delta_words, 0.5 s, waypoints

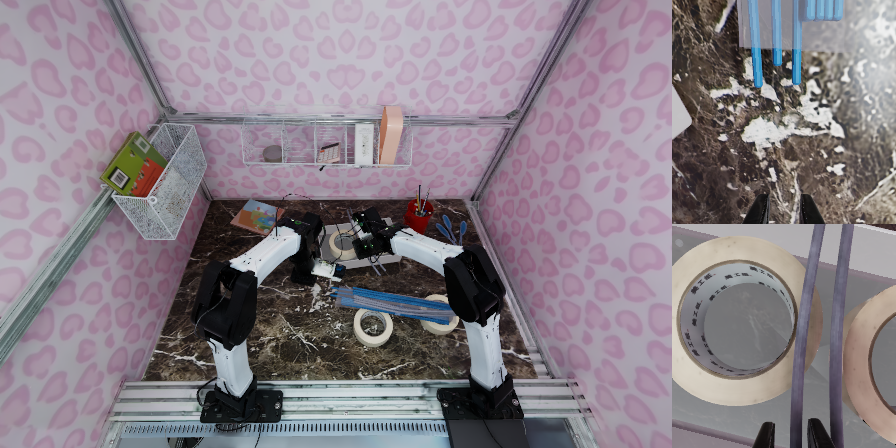R 94 802 559, -20 86 46, 91 0 40, 18. L -73 772 416, 14 99 -3, -18 0 -98, 18. Camera 871, 0 77 64, 100 0 0

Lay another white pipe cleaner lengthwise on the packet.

R right 4 down 10 near 6 tipnear 1 close 18 L right 0 tipaway 0 open 1
